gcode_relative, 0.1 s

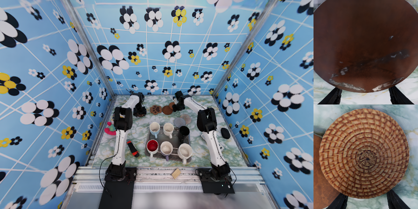R 530 -126 14, 26 9 -96, 32 -95 0, 57. L 458 226 17, -10 -3 -99, 12 -99 2, 73. Camera -46 67 798, 64 1 -77, 0 -100 -1

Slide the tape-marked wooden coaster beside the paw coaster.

T1 G91 G1 X5.7 Y-0.2 Z0.7 A0.2 B-0.8 C0.1 S56.0
T2 G91 G1 X7.3 Y0.7 Z1.2 A0.1 B-1.0 C0.0 S71.9
